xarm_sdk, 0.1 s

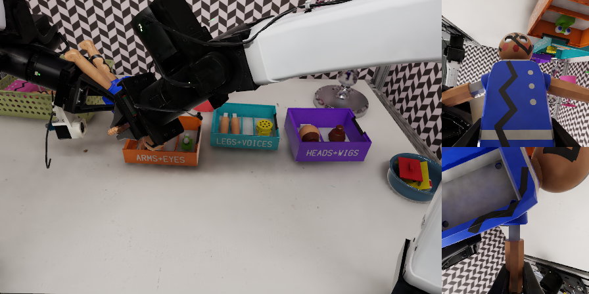R 246 110 173, 26 71 -65, -50 -48 -72, 14. L 331 129 179, -5 -92 -38, 98 2 -19, 60. Camera -157 -24 480, 76 -5 -65, -4 -100 3
right.set_servo_cartesian([246.4, 110.4, 172.9, -132.0, 13.4, -31.9])
right.set_gripper_position(130)
left.set_servo_cartesian([330.6, 128.8, 179.5, -153.2, 64.8, 116.0])
left.set_gripper_position(542)

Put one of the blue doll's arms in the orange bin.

right.set_servo_cartesian([232.7, 118.8, 184.6, -130.5, 14.9, -28.4])
right.set_gripper_position(0)
left.set_servo_cartesian([336.5, 130.7, 176.4, -159.3, 64.7, 110.4])
left.set_gripper_position(171)
